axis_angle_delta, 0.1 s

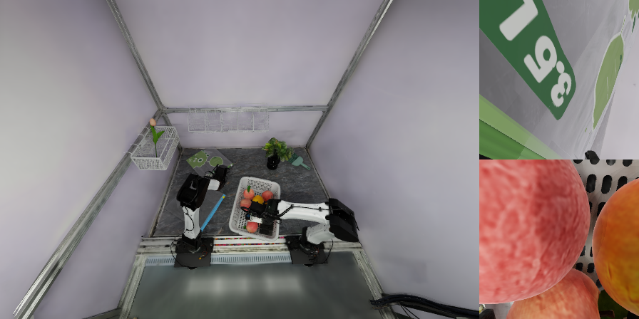R 92 -88 51, 1 -1 -100, 98 -19 1, 91. L 471 204 33, 80 17 -58, 57 11 82, 30. Camera -115 66 884, 64 -2 -77, -2 -100 0

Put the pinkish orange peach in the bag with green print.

left position: -0.1 0.4 -0.6; rotation: 0.00 0.99 -0.15 1.0; gripper: 3.0
